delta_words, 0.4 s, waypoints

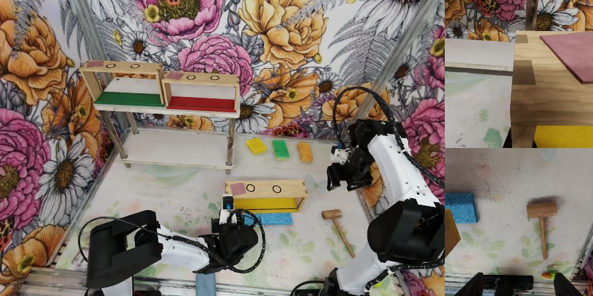R 406 587 399, 0 100 0, 100 0 1, 65. L 37 662 374, -3 17 99, 100 -2 3, 7. Camera 790, 3 72 69, 100 -4 0

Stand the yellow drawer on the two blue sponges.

R left 1 near 3 tipnear 1 close 1 L right 1 down 26 tipaway 0 close 7
